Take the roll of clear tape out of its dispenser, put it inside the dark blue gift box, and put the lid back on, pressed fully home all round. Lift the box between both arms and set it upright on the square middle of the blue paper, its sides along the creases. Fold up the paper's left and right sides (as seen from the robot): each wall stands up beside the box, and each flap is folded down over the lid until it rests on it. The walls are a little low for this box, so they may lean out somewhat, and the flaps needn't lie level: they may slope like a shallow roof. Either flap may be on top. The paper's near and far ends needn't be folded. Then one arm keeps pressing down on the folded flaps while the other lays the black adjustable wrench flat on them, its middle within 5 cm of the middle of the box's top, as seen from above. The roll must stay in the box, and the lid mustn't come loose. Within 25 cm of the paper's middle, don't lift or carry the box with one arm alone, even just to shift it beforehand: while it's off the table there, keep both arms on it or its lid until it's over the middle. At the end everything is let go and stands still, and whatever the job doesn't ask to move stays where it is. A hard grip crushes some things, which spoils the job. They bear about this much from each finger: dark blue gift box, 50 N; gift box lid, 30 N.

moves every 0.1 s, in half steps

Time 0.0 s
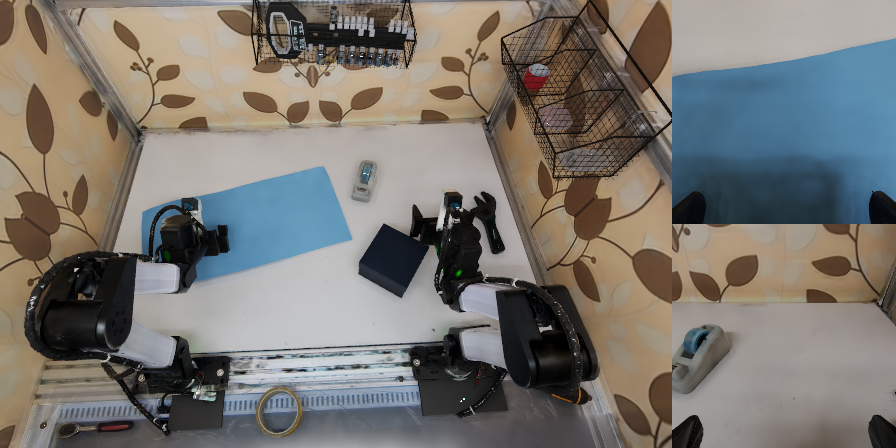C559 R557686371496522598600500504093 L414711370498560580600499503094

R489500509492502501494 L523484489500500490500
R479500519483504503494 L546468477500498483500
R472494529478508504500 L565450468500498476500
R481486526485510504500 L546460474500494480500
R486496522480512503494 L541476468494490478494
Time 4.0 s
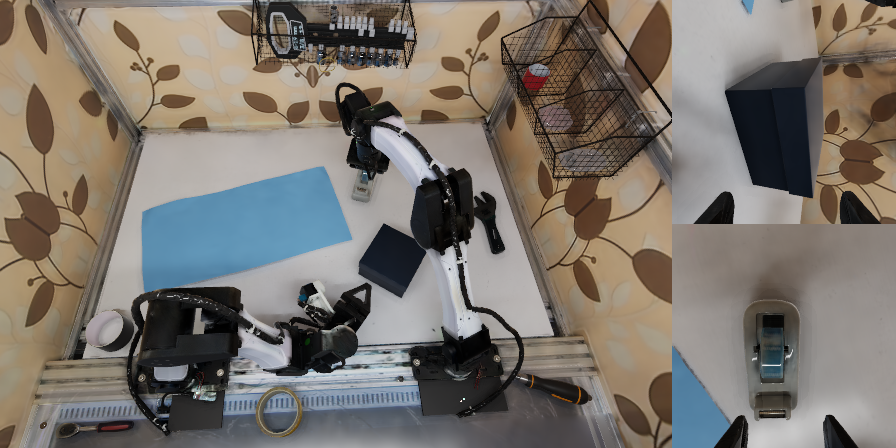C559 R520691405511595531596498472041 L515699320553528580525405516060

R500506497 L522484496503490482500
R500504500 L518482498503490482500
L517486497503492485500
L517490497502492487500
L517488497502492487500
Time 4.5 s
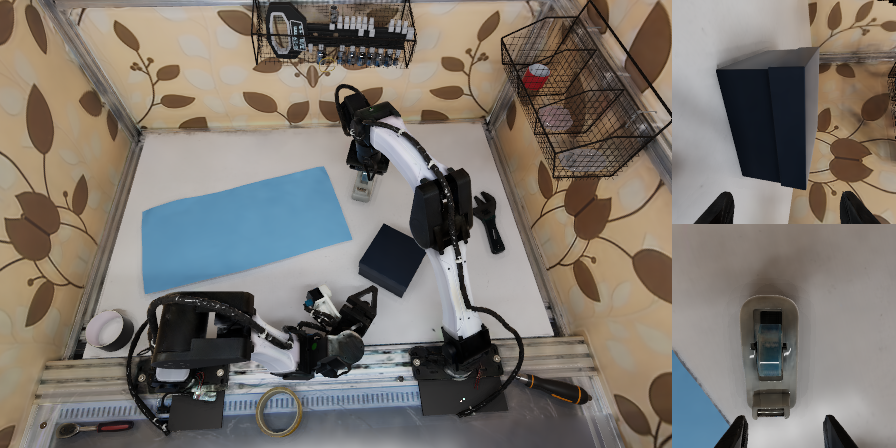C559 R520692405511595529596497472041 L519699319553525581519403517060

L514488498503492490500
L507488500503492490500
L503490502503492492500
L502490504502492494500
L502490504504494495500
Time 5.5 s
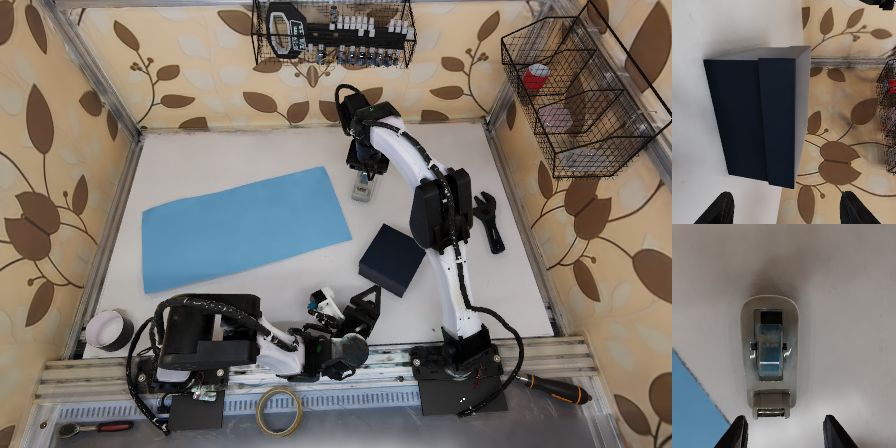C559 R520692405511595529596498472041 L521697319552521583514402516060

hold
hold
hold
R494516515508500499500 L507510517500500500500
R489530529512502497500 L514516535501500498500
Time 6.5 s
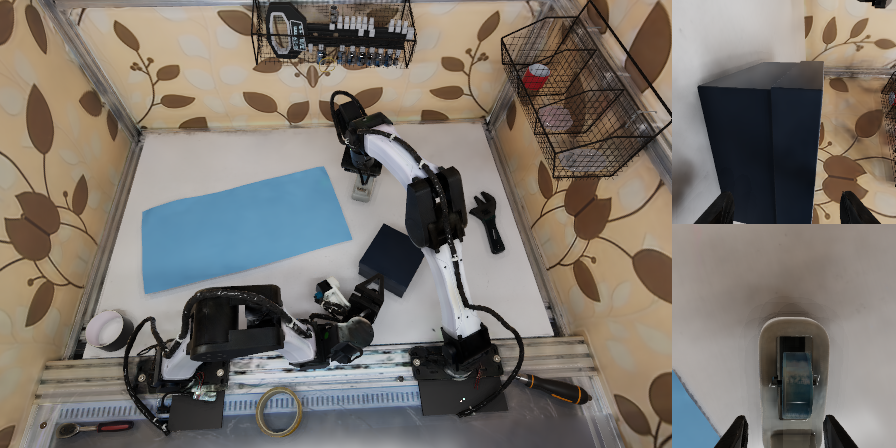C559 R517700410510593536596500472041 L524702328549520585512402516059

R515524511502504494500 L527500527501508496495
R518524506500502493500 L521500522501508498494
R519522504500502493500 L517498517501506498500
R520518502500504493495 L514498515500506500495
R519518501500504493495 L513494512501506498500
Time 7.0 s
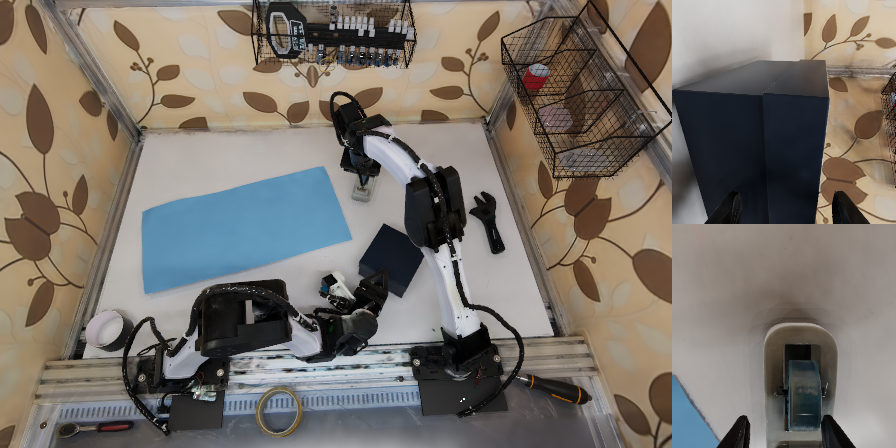C559 R517701411510592537596501472037 L527702331550519584511402516050

R519516501497502493492 L511498513500506500492
R520516500497502493492 L507500510502506501492
R518516498497502493492 L509500509502506501492
R514516498497502493492 L509498509502504501492
R512510497498502496492 L507496510500504500492
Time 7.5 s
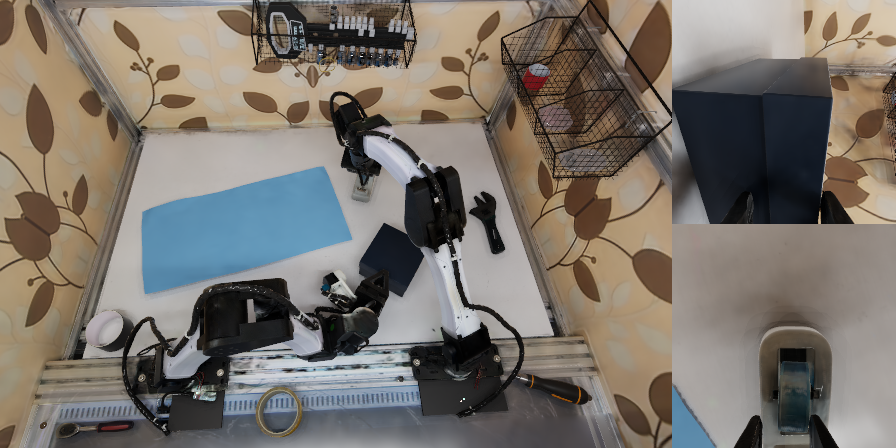C559 R517701412512592538596499472024 L528703332551520584512402516037

R508504496497500498492 L506496509500504500492
R506492495496500499492 L504498508500504500492
R504480495496500499492 L503500510500504500492
R501462496499500502494 L501502508500504503492
R498446496502498501500 L503502507500504503495
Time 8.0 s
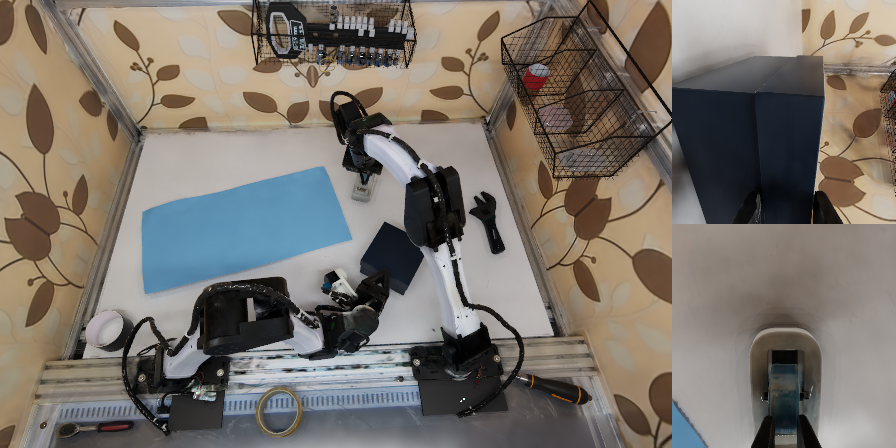C559 R519700412514592537596497471010 L528702333551519584510402516028

R495428489508498499500 L502500504500504503495
R493416483514498498500 L502496501499502502506
R493406473520500497500 L500490500
R487396463524500498500 L498486499
R484402474524500500500 L500486497
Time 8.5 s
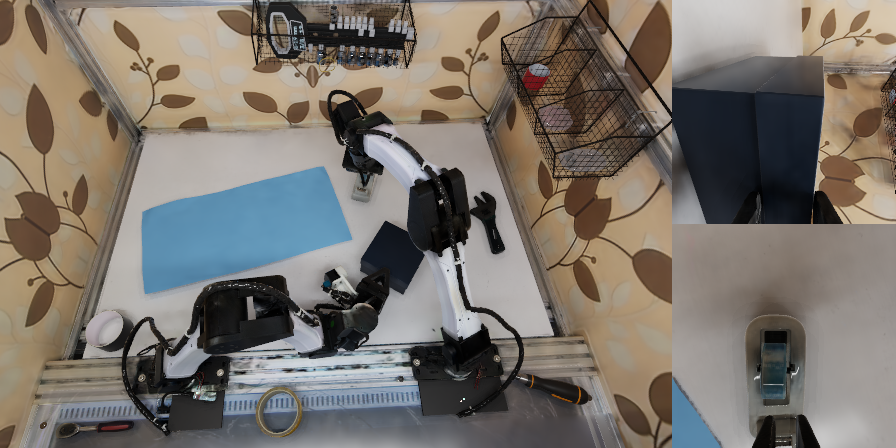C559 R519694407517590539596494472009 L529702333552519583511402516028

R487420491522500504500 L498476499
R494442501516502505500 L498468499
R499456502512504504500 L500460497
R497456500510504503500 L500454497
R497454500512502504500 L500452497
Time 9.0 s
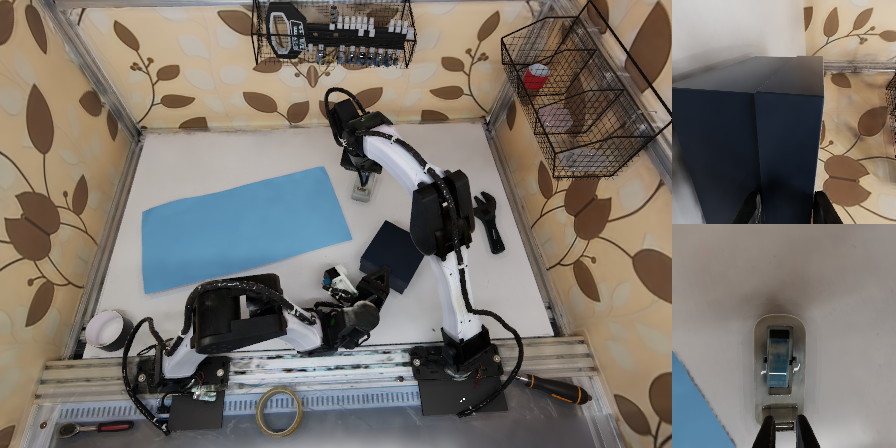C559 R518691407518589543596494472009 L528701333552522583515402516028

R496454502511502505500 L501454498
R494456501509502504500 L501450498503500492500
R494464501508502503500 L501446498503500490500
R494478501 L503442500503498490500
R497490500 L503438500503498490500
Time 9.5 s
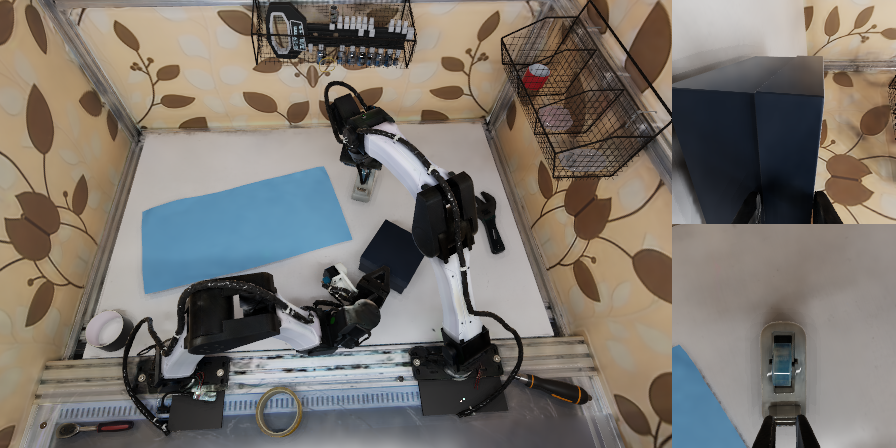C559 R517686407517587547596497471009 L528699333552523582517403517028

R501496498 L503442500503498490500
L503446500504498488500
L504448501502498487500
L504450501502498487500
L504450501502498487500
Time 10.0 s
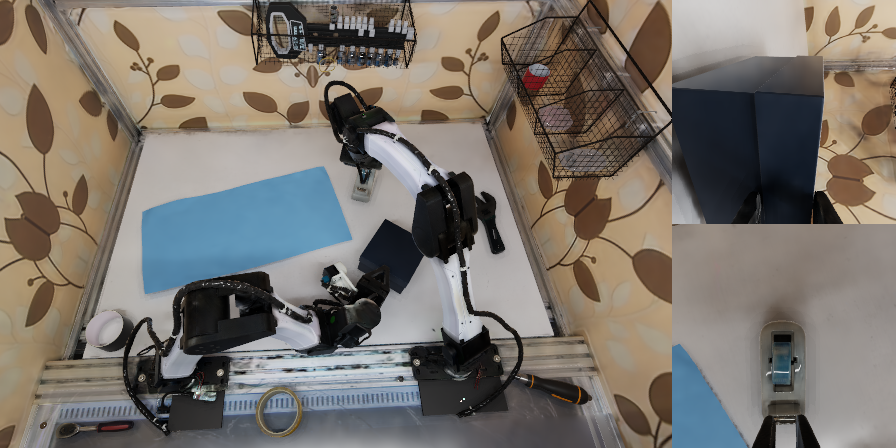C559 R518685407517587546596497471009 L528698333551524582518403517028

L506448499503498485500
L506454499503498485500
L504468501503498490500
L502484501502498494500
L500492500
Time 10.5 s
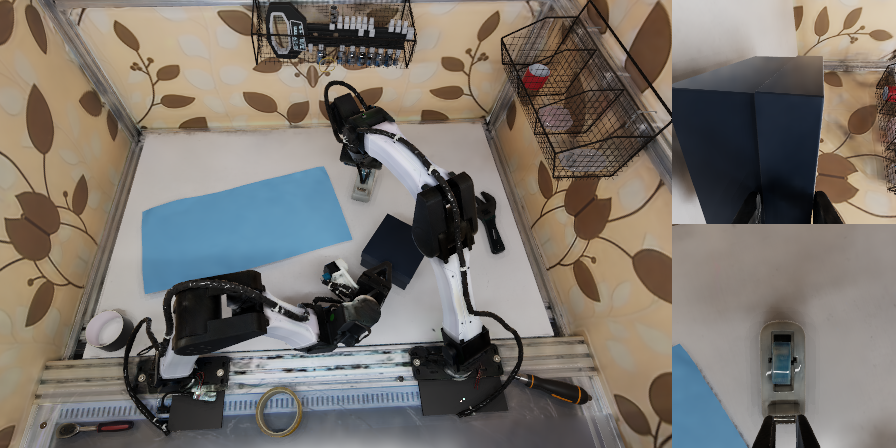C559 R518685407517587546596497471009 L528693333552521583514402516028

L500494500
L499494502
L499496502
hold
hold
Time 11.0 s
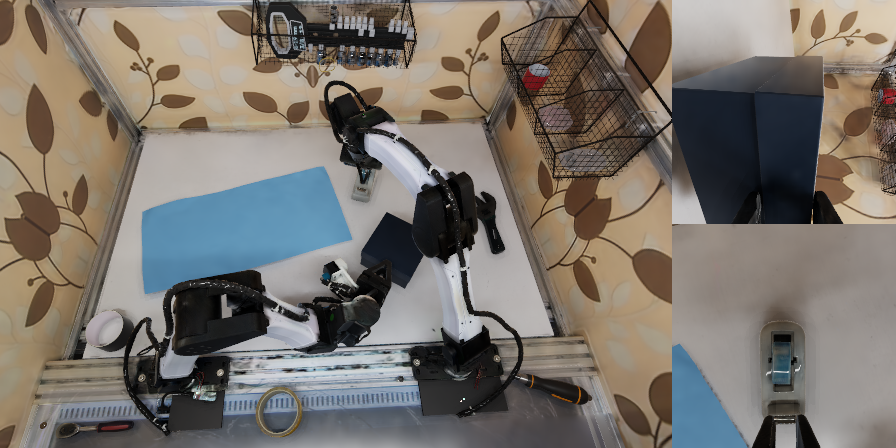C559 R518685407517587546596497471009 L528692334552519583512402516028

hold
hold
hold
R499518504496500502512 L500520500
R501536508489500505512 L500536500
R499552512485498507518 L500554500
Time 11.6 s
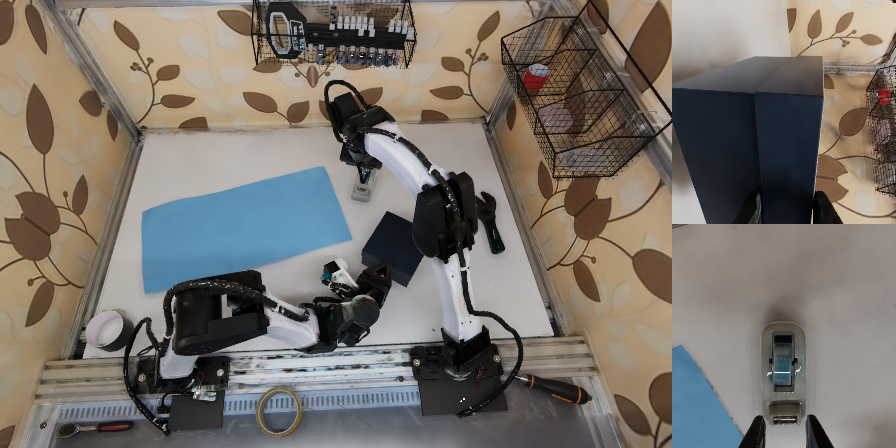C559 R517685407517587547596497471020 L528691334552518584509402515028

R499572512481498506511 L500576500
R499594509475498504512 L498576499499500509500
R495604506473496503507 L497562498498502506500
R494598505479496502505 L497542498
R496588505483496503500 L496534499
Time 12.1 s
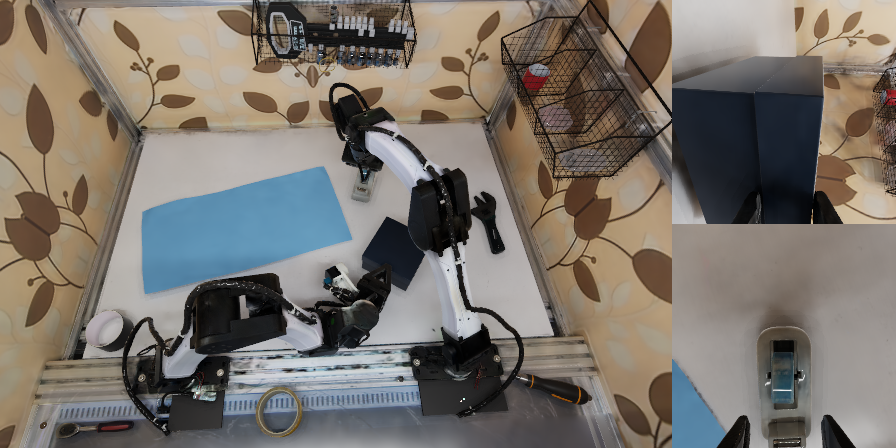C559 R519692410515590541595499469039 L529697334552517584508401515028

R495576506486494502500 L495536496498502506514
R495576506487494501500 L495540496499502509507
R496578505487494501500 L487542493497500510516
R495574504487494501500 L481542492498500513510
R494568501487496501500 L480538490498500513513
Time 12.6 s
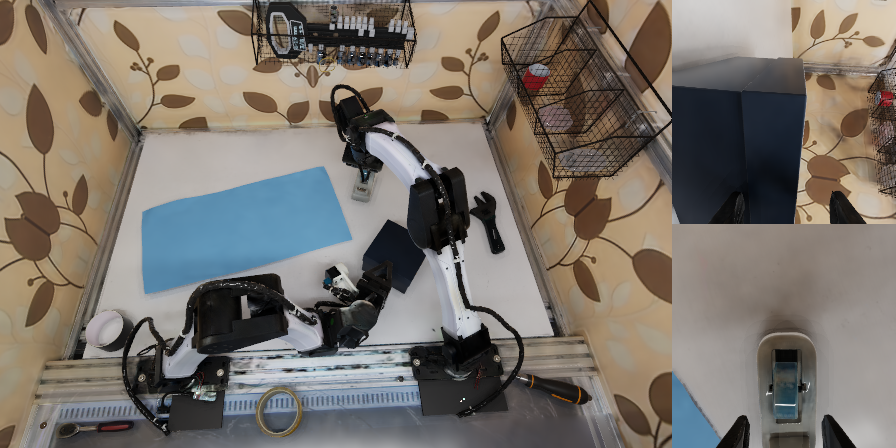C559 R519695412514590541595499469039 L529697334552516584506401515049

R497568498487496501500 L478534489498500513507
R495566496487496501500 L486536495496502512500
R495560496488496499500 L494536501497502510500
R496560495488496499495 L499532504497502510500
R497560493487496501495 L503532507497502510500
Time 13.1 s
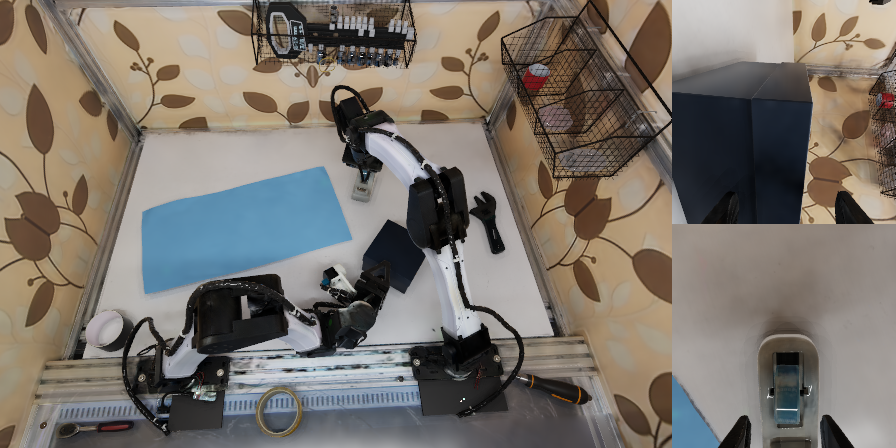C559 R519696413513590541595500469036 L528697334552516584506401515054

R497560493487496501492 L505534506497504510495
R499556492488496499492 L506536509496504512495
R499538494491496499492 L503538507496504512492
R498514499497498500492 L502538504498504513492
R498496503500500500492 L503540502498504513492
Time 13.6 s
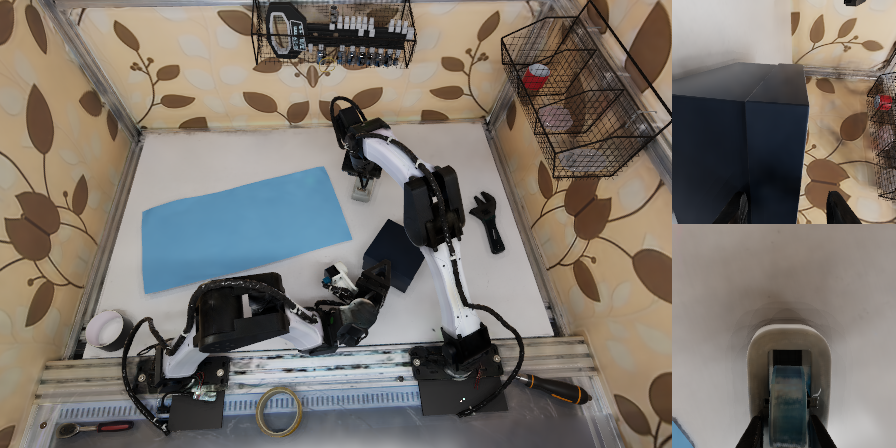C559 R518704411513592536596497471021 L529697335551515585506401514043

R499492502502500501492 L503538502498504513492
R499488502502500501492 L503534502496504512492
R499482502502500501492 L503532502496504512492
R499472502502500501495 L503532502496504512492
R499460502502500501495 L502534501496506512492
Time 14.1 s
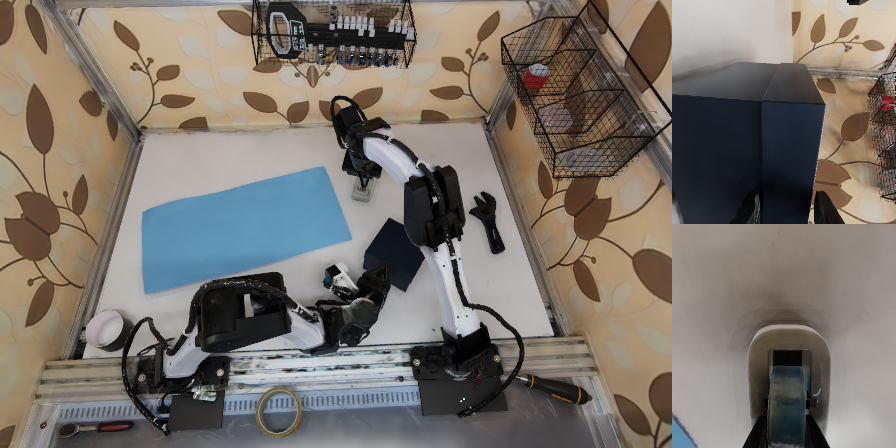C559 R518703411513592536596498471017 L529698336551515585506401515029

R499446502503500500506 L500534500496504512492
R498438499504500498500 L500530500496504512493
R497432490508500496500 L498526499497504510495
R499434484511500495500 L497524498497504510495
R501438478512502494500 L495522496497502510506
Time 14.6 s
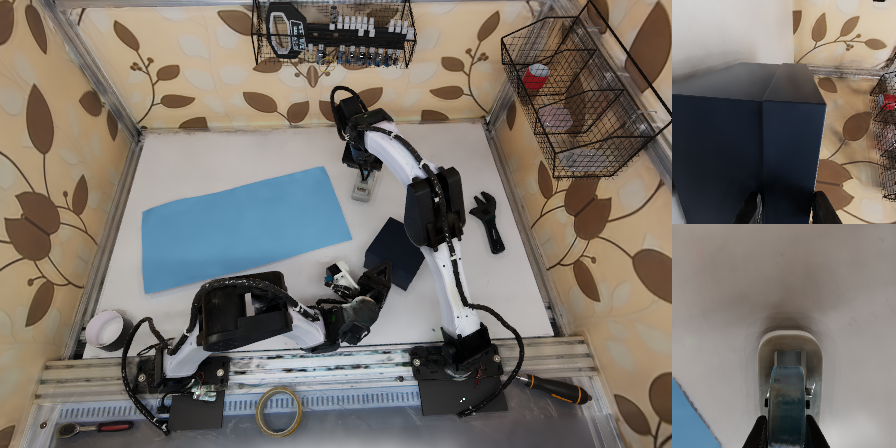C559 R518697412513592537596498472017 L530698336551516584506401515028

R499430474515502493500 L495518496497502510500
R498426479518502496500 L495516496497502510500
R498432482518502496500 L495514496497502510500
R501438486518504496500 L495512496497502510500
R500444490518506496500 L495512496497502510500
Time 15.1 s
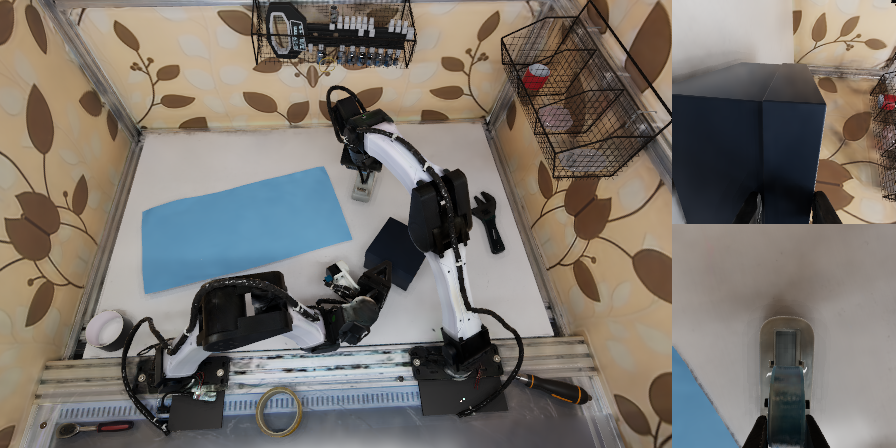C559 R517692408514590540596497473017 L530698336551516584506401515028

R499448492517506497500 L495510496497502510500
R501452496516506499500 L495504496497502510500
R502454497513506499500 L495498496497502510500
R503456500513506499500 L494498495497502510500
R503456500513506499500 L494498495497502510500
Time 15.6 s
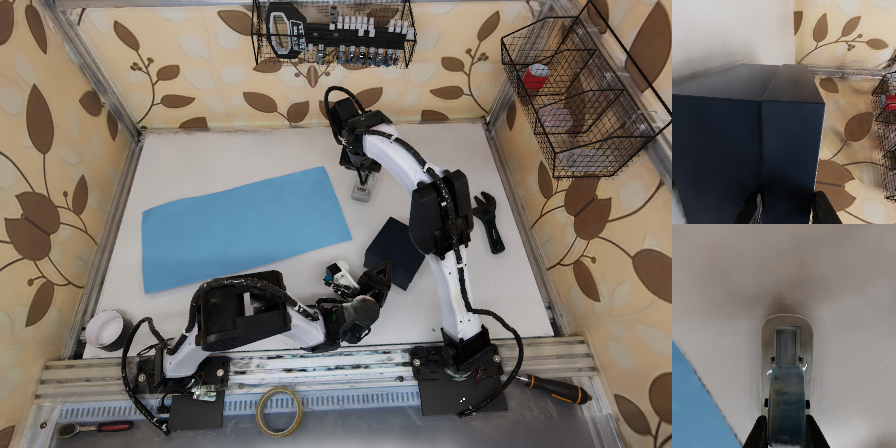C559 R517691407515589542596496473017 L529698337551517584508401515028

R503456500513506499500 L495498494499502509500
R503458500513504499500 L495498494497502508500
R501462498510504500500 L496498495498502506500
R501474498507502500500 L496498495498502506500
R503492500 L496498495
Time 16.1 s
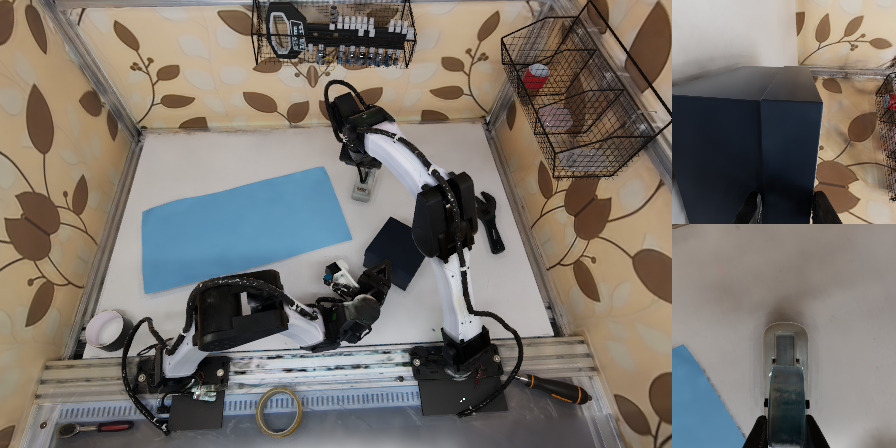C559 R517685407516587547596498471017 L529698337551518584510402515028

R502504501 L497498493
R500508500 L499498494
R500506500 L498500496
R500506500
R500506500
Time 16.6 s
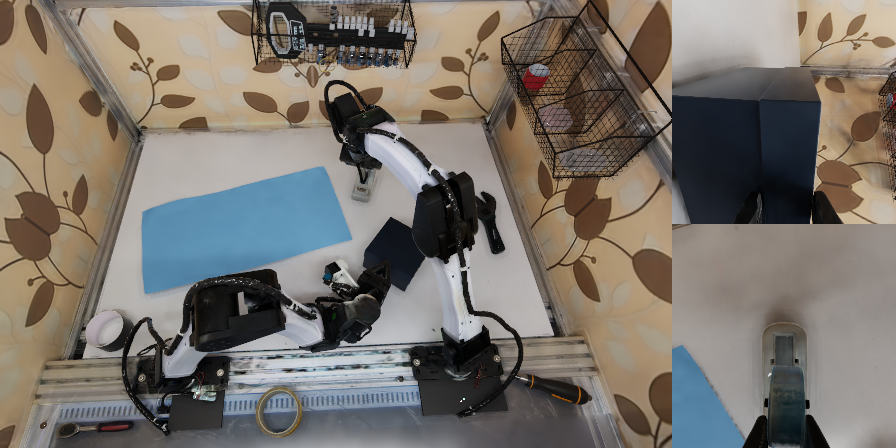C559 R517685407516587547596498471017 L529698336551520584512402516028

hold
hold
hold
L500504500
L502512501
L502518501
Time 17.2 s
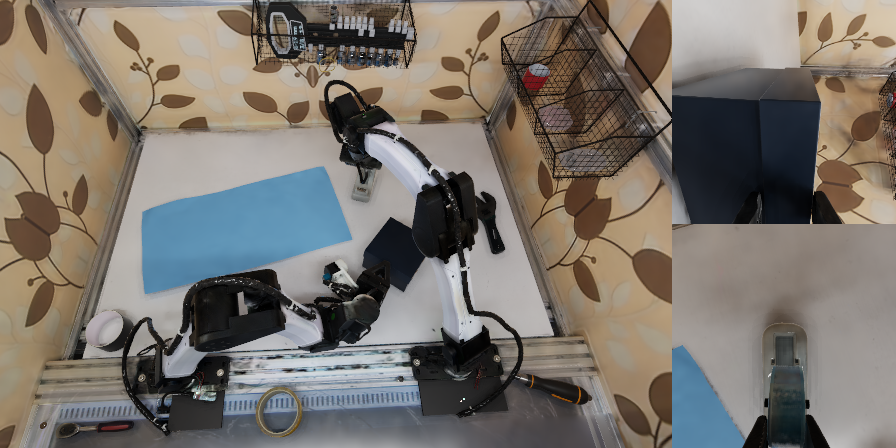C559 R517685407516587547596498471017 L528698336551520584512402516027

L502522501
L502526501
L502530501
L502528501
L502528501
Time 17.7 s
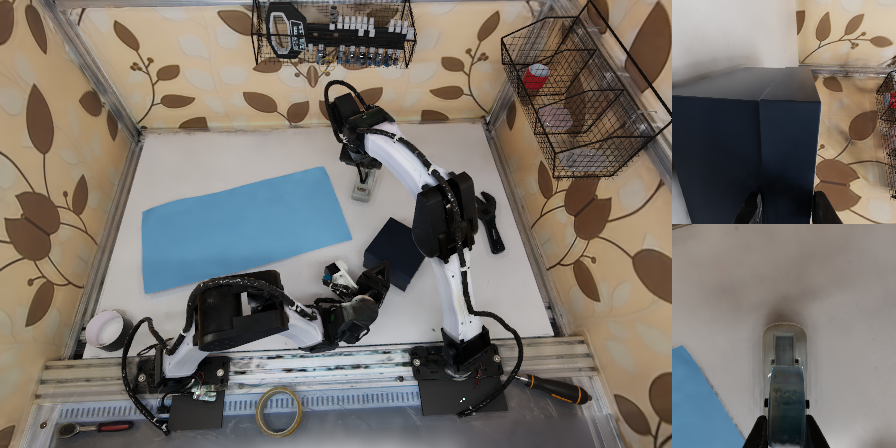C559 R517685407516587547596498471017 L529699336551518584510402515027

L500526500499500502514
L500526500499500502507
L498520499499498502516
L497512498500498500511
L489504485500500500512
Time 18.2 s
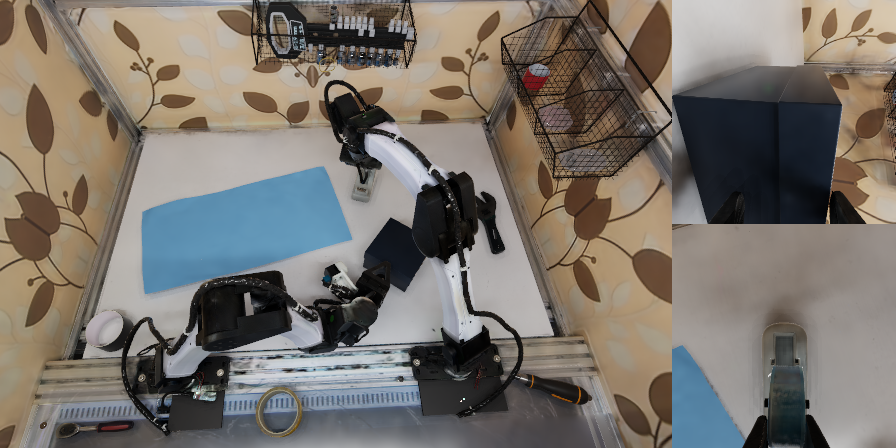C559 R517685407516587547596498471017 L528702336552520583513402516049

L485492477500502497505
L482486470
L488482479501502496500
L491478481
L493476485502500494500
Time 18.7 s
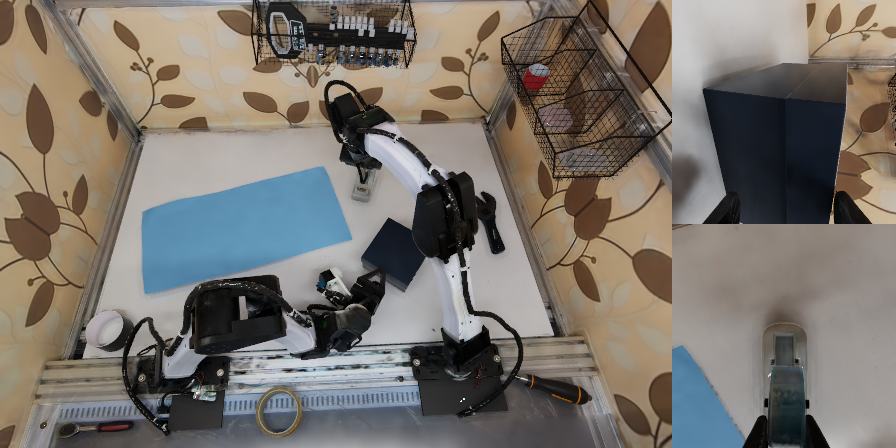C559 R517685407516587547596498471017 L525703331554522581515402516052

L493472483502502494500
L495466484503502492500
L498458486503500490500
L498456486504500488500
L500460490503500490500
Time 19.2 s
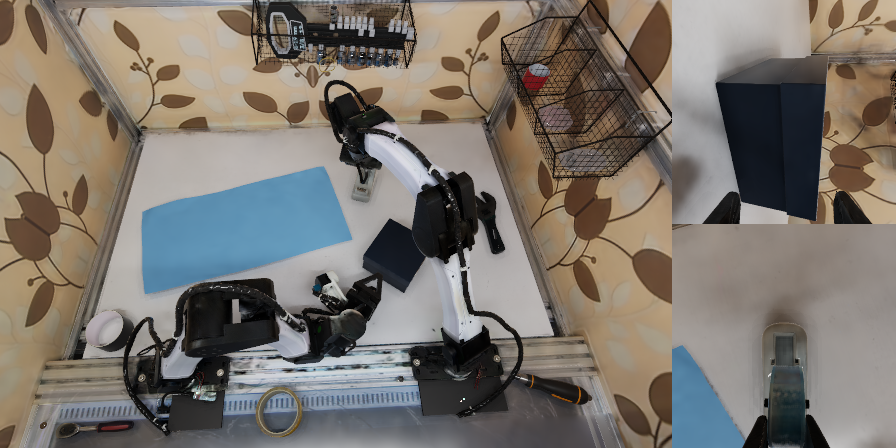C559 R517685407516587547596498471017 L523702328556523580517403516052

L502466494503500490500
L506466499503498490500
L506468499503498490500
L506468499503498490500
L506468499503498490500
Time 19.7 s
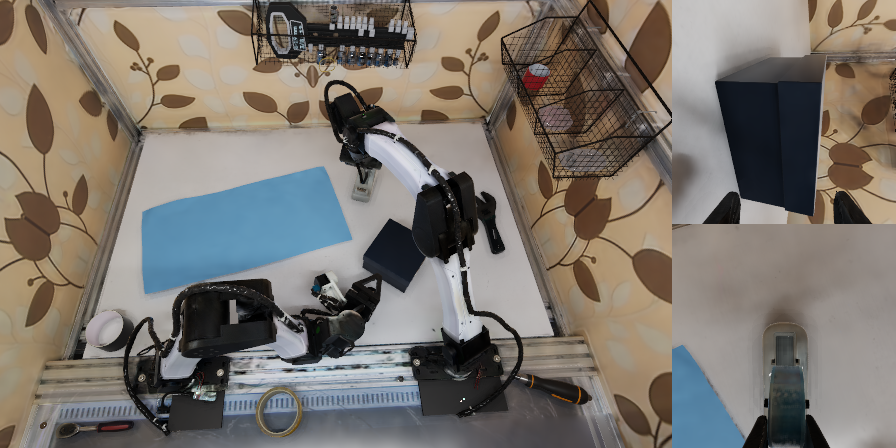C559 R517685407516587547596498471017 L523701328556523580516403516052

L506470499503498490500
L503478502503498492500
L502484504502496494500
L502488504502496494500
L502490504
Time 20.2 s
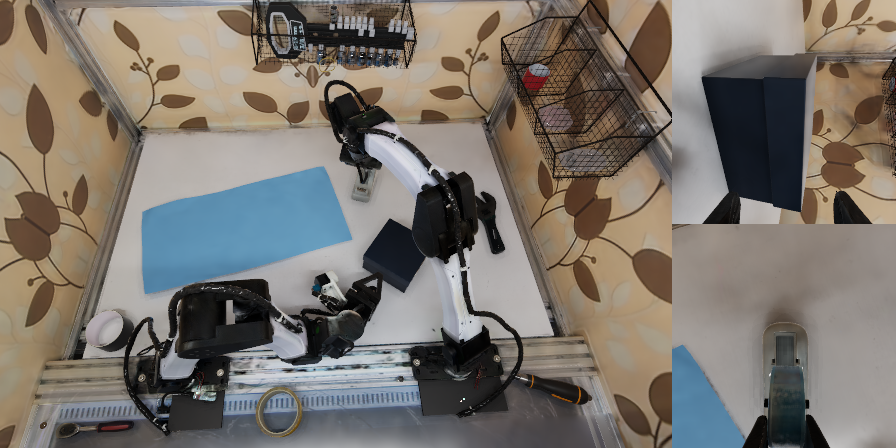C559 R517685407516587547596498471017 L523699328556521580514402515052

L503490502
L503494502
L503496500
hold
hold
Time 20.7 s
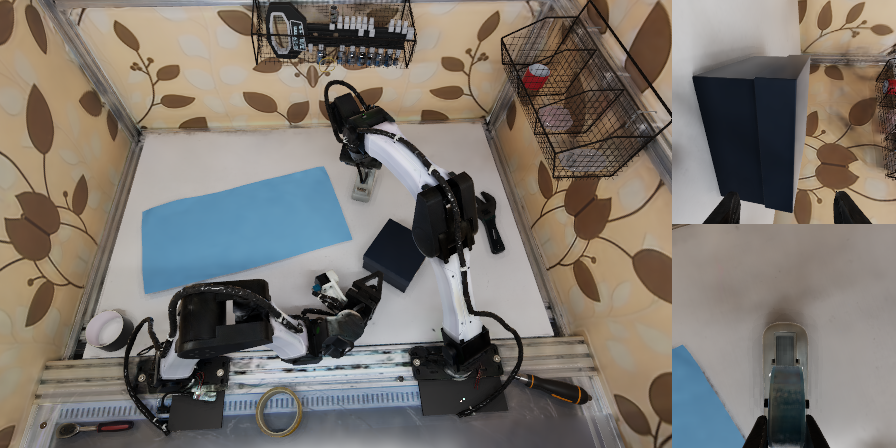C559 R517685407516587547596498471017 L523698328556519581512402515052

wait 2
L512512514
L522520528
L526528536
L522542538500502507500
L517544532497502510500
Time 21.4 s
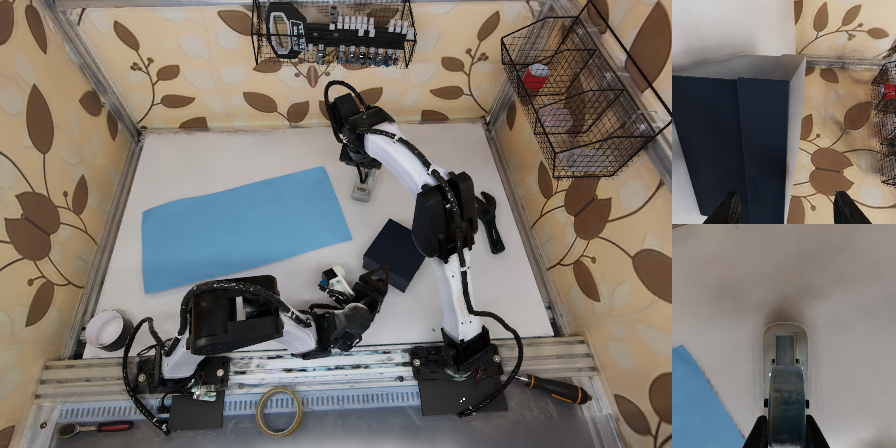C559 R517685407516587547596498471017 L528698332555517582508401515052

L518538526499504509500
L516532519499506509500
L512534518497506510500
L505536516499504512500
L505534514499504512500
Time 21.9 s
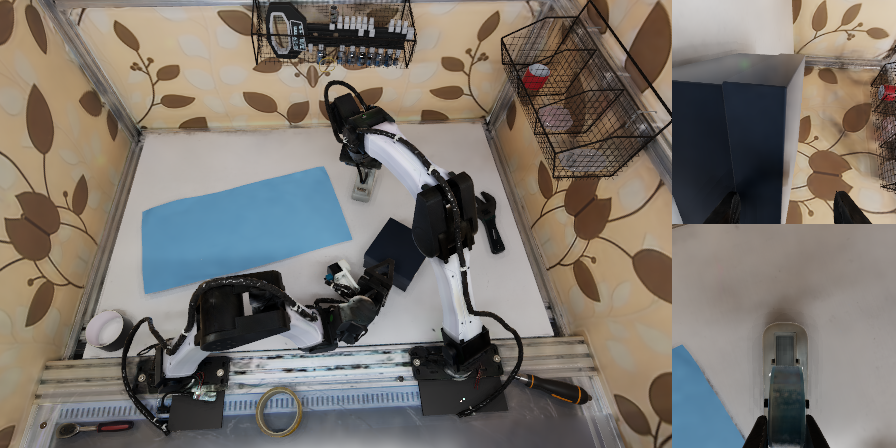C559 R517685407516587547596498471017 L531697335556516582507401514052

L505536511498504513495
L501536508496504512495
L500536510496504512492
L499538509496504512492
L499536509496504512492
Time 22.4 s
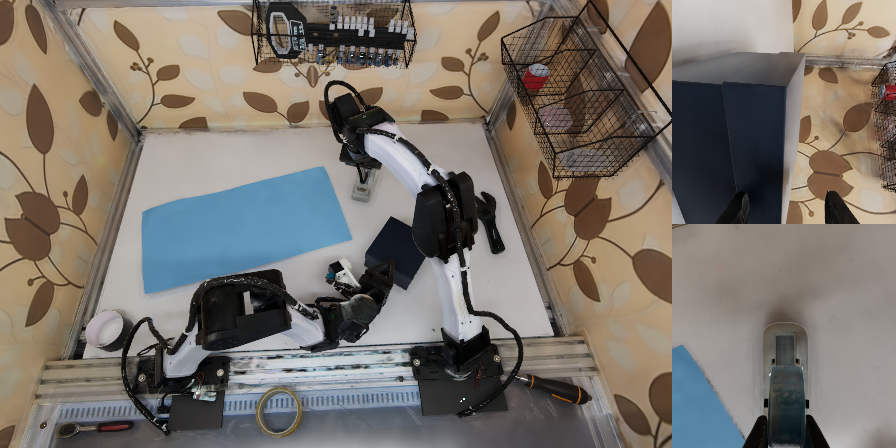C559 R517685407516587547596498471017 L531697336556516581507401514041

L500536507497504510492
L500536507497504510492
L500536507497502510492
L500534507497502510492
L500530507497502510492
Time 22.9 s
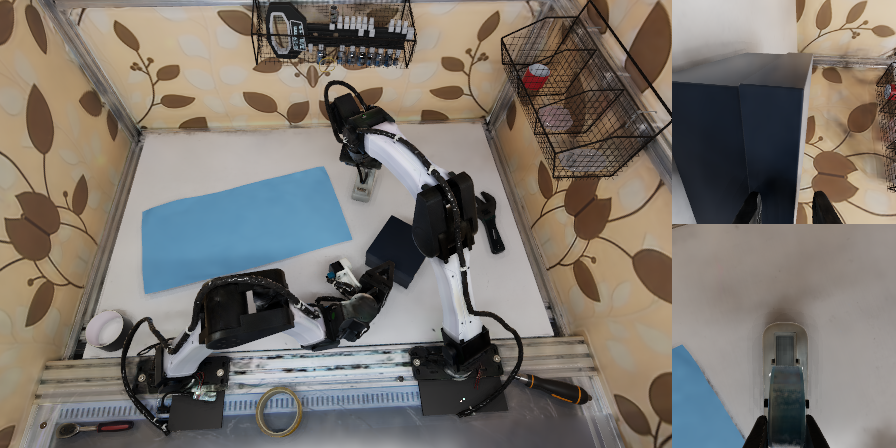C559 R517685407516587547596498471017 L531700337556517581509402515026

L498518503499502509493
L499506502501502506500
L498498499
L498492499
L498484499
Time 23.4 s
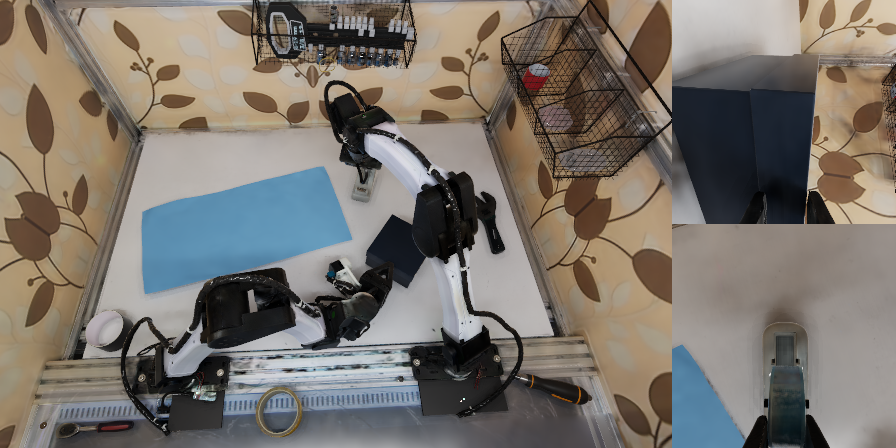C559 R517685407516587547596498471017 L531701337556518581511402515022

L498478499
L498478499
L498480499
L498480499
L498480499
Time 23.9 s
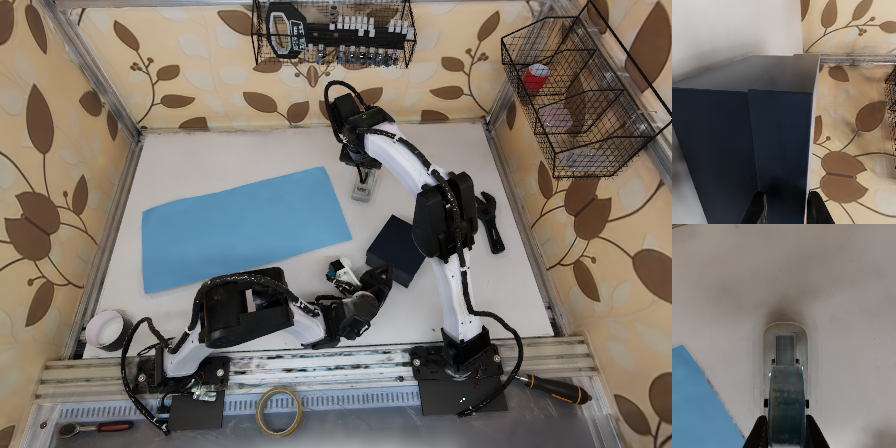C559 R517685407516587547596498471017 L531701337556519581513402515021

L498480499
L498480499
L498480499
L498482499
L498488499
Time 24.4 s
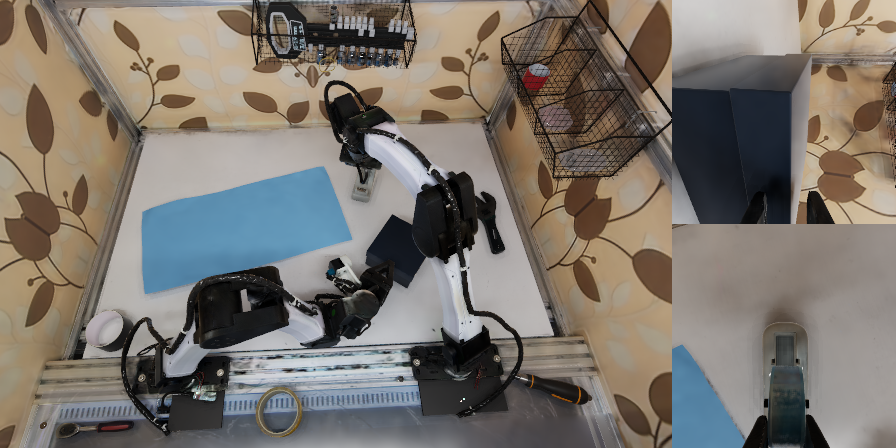C559 R517685407516587547596498471017 L531698337556519580513402515021

hold
hold
hold
L493502493498500499507
L489502485498500499507
L488506486498498499523
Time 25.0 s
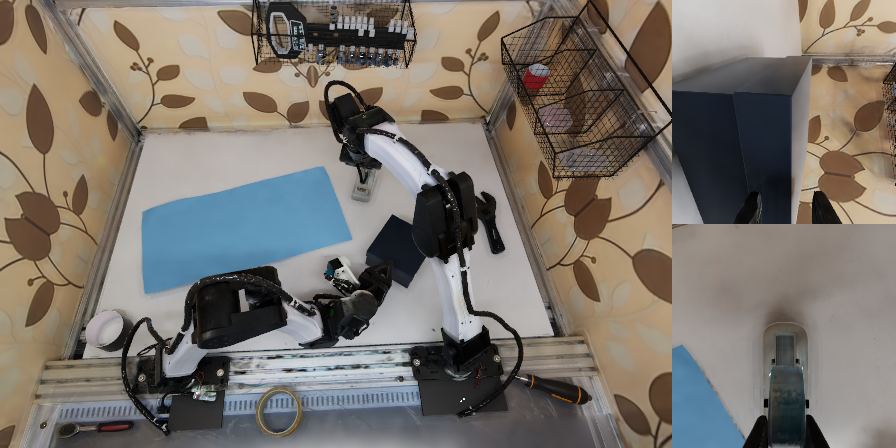C559 R517685407516587547596498471017 L530699337556520580514402515032

L490508493500496497519
L496512495500496497520
L496518495500496497511
L500522500
L504526505
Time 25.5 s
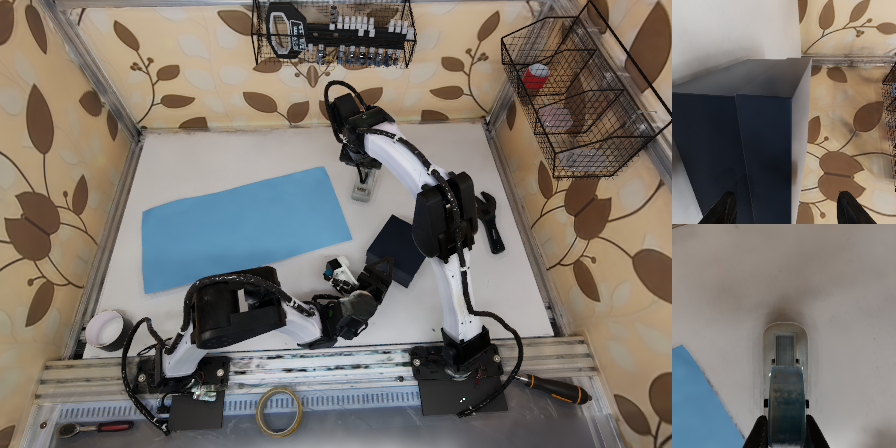C559 R517685407516587547596498471017 L530699337556520581513402515056

L507530510
L511530515
L515520516500498497495
L514514518501498496495
L513514517500498497494
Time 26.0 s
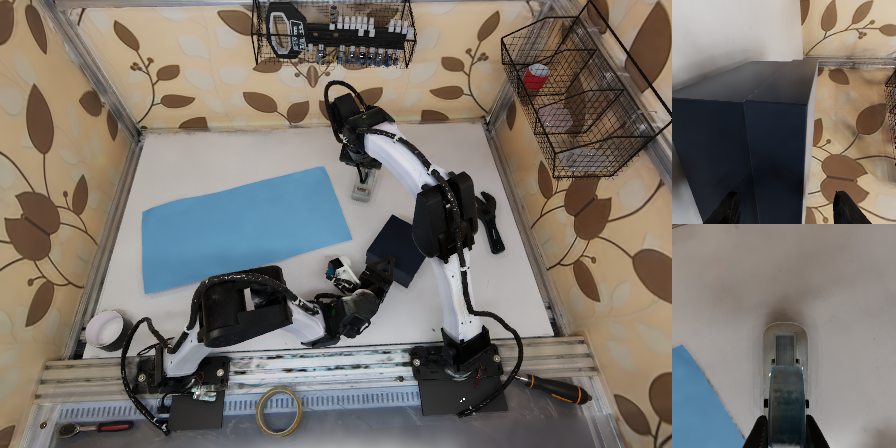C559 R517685407516587547596498471017 L531700339555520581513402515051

L513516512
L513518509498500499492
L510520507498500499492
L510522507498500499492
L508522506499500502492
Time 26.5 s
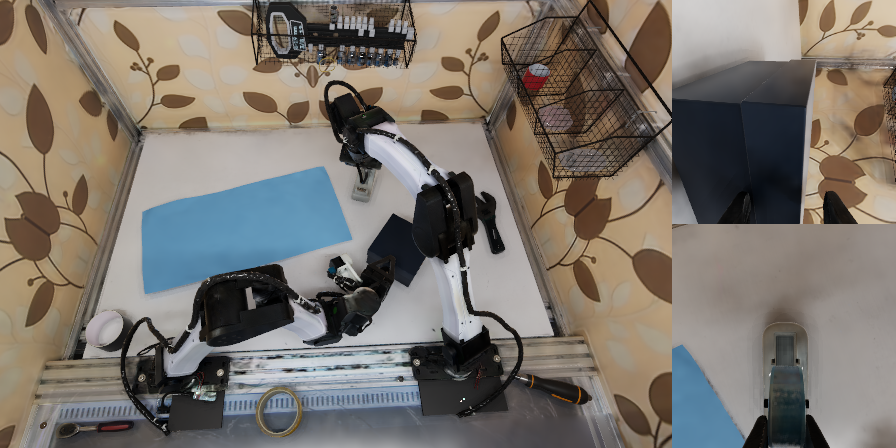C559 R517685407516587547596498471017 L532700339555519581512402515039

L508520506500500500492
L508518506498500499492
L510518507498500499492
L508514506498500499492
L505506504498500499492
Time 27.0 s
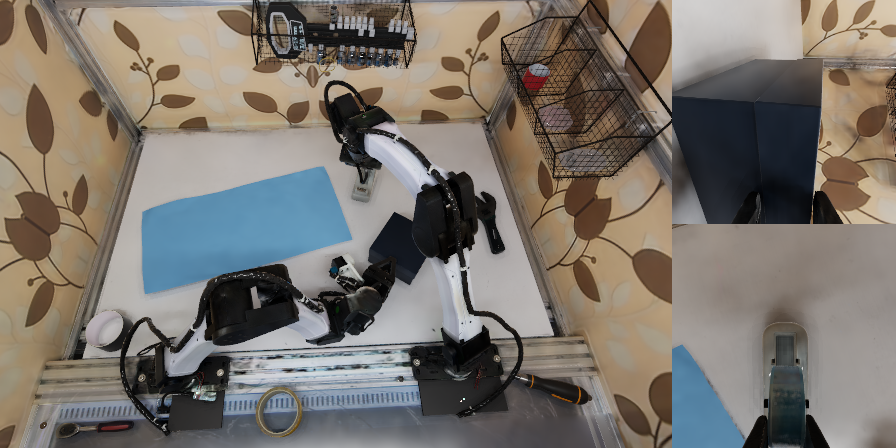C559 R517685407516587547596498471017 L533702340555519581512402515028

L500506500500500500495
L500504500500500500495
L500500500500500500506
L498494499
L498488499
L498484499
L498478499
L498478499
L498478499
L498478499
